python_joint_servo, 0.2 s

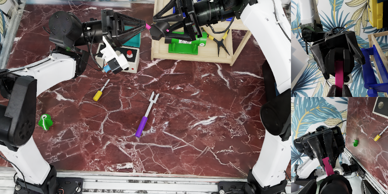R joints 19 114 120 -66 -63 33, 375 -18 310, -7 92 -40, 1 -40 -92, 56. L joints -15 105 62 68 68 82, 376 36 308, 7 -98 16, 26 -13 -96, 10. Camera -49 19 822, 41 0 -91, 2 -100 1
right.servo_j([0.331, 1.994, 2.101, -1.158, -1.092, 0.570])
right.gripper.move(0.056)
left.servo_j([-0.267, 1.827, 1.080, 1.186, 1.181, 1.436])
left.gripper.move(0.010)

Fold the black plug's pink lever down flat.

right.servo_j([0.330, 1.969, 2.080, -1.130, -1.094, 0.590])
right.gripper.move(0.014)
left.servo_j([-0.268, 1.826, 1.077, 1.186, 1.180, 1.435])
left.gripper.move(0.000)
